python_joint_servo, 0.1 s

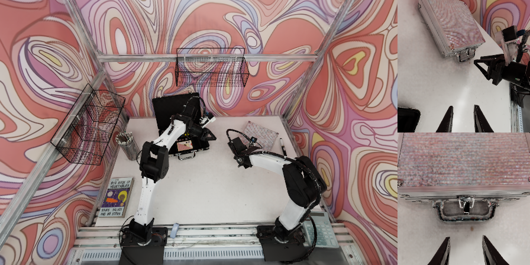R joints 28 102 61 -29 35 56, 371 -212 66, 52 -37 -77, -56 -83 1, 40. L joints -22 133 120 -50 52 15, 443 -21 156, -4 -83 -56, -76 -34 56, 25. Camera -125 62 892, 64 -1 -77, -2 -100 0
right.servo_j([0.492, 1.775, 1.065, -0.514, 0.608, 0.979])
right.gripper.move(0.040)
left.servo_j([-0.384, 2.321, 2.090, -0.873, 0.899, 0.268])
left.gripper.move(0.025)

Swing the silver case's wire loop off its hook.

right.gripper.move(0.041)
left.servo_j([-0.385, 2.321, 2.085, -0.873, 0.894, 0.266])
left.gripper.move(0.026)
